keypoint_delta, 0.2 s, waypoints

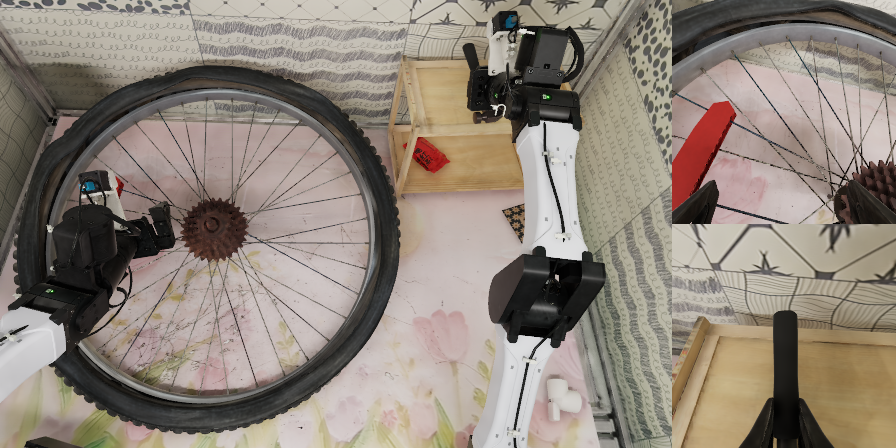R 279 616 627, -12 58 81, 99 1 13, 19. L -302 708 394, 0 49 87, 98 -18 11, 93. Camera 881, 3 88 47, 100 -4 0

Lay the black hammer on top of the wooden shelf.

R506526512530508500494508492 L500500500
